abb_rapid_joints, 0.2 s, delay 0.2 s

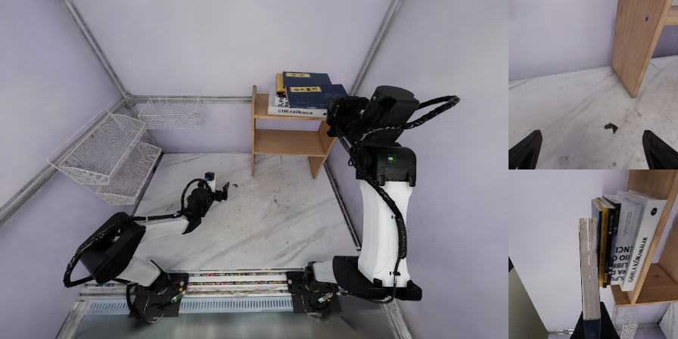R joints -3 83 123 -43 -7 90, 381 -296 559, 99 7 -7, -7 1 -100, 6. L joints -33 92 35 43 -18 -3, 395 104 147, 94 -26 -23, -27 -96 -1, 91. Camera -56 -61 795, 63 -1 -77, -1 -100 1
T_ROB_R: MoveAbsJ [-2.9,83.4,122.9,-43.5,-7.0,89.7], vmax, fine, tool0;
T_ROB_R: g_MoveTo 5.9;
T_ROB_L: MoveAbsJ [-32.6,92.4,35.3,42.7,-17.7,-3.4], vmax, fine, tool0;
T_ROB_L: g_MoveTo 90.5;

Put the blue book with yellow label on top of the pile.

T_ROB_R: MoveAbsJ [-2.8,83.4,123.3,-41.1,-7.6,90.3], vmax, fine, tool0;
T_ROB_R: g_MoveTo 0.4;
T_ROB_L: MoveAbsJ [-32.7,92.4,35.4,42.4,-18.5,-3.7], vmax, fine, tool0;
T_ROB_L: g_MoveTo 89.8;
